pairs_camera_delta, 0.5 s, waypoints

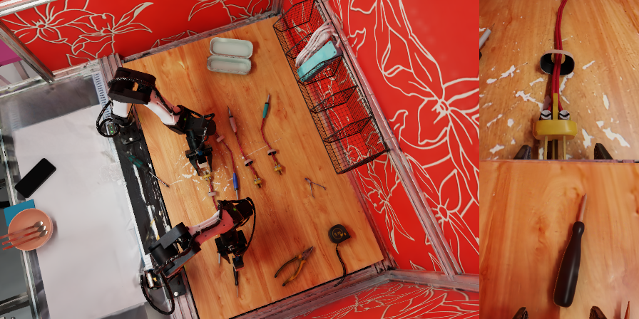R -15 350 1305, 19 84 51, -95 29 -13, 43. L -136 41 1416, 24 93 28, -95 28 -11, 44. Camera 1400, 1 -26 -97

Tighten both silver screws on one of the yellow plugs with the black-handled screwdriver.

R: position x=+2 y=+39 z=+17 rotation rx=-5.4 ry=+3.8 rz=-1.6 grip=-1 | L: position x=+7 y=+2 z=+1 rotation rx=+0.4 ry=+0.7 rz=-0.9 grip=-14
